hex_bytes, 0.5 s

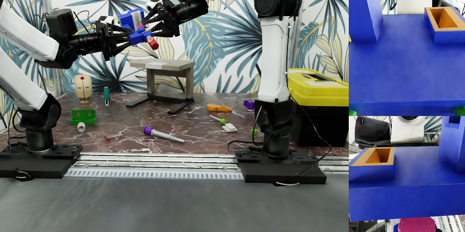R -80 21 868, -88 35 -32, 13 83 54, 40. L -128 45 851, 98 -16 12, -7 -85 -52, 26. Camera 354, 0 32 95, 100 0 0

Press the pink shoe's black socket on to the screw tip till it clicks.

81E7E77198008217AA94080A7FF7FF8158047F1FFF
